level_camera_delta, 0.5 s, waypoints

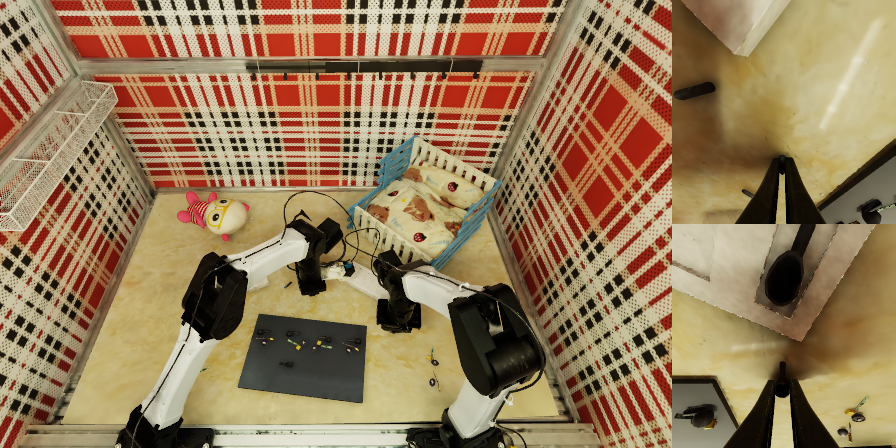R 145 867 374, 0 100 -1, 99 0 -12, 14. L -70 872 485, -1 100 0, 24 0 -97, 5. Camera 885, 0 77 64, 100 0 0

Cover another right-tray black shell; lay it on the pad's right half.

R492454500508492499495 L499456495503502489495
